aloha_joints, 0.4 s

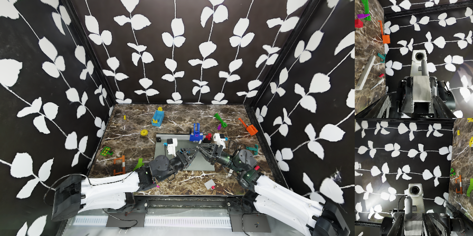R joints 42 48 20 34 -24 90, 191 -46 285, 42 90 9, 7 7 -100, 20. L joints -68 60 30 28 -11 -84, 170 -23 276, 56 -83 -4, -7 -10 99, 53. Camera -124 59 883, 63 0 -77, 1 -100 1
[-1.178, 1.049, 0.519, 0.486, -0.195, -1.458, 0.57, 0.729, 0.838, 0.343, 0.589, -0.427, 1.572, 0.22]

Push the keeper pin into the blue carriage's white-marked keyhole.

[-1.170, 1.054, 0.542, 0.491, -0.194, -1.463, 0.58, 0.729, 0.838, 0.343, 0.589, -0.427, 1.572, 0.00]
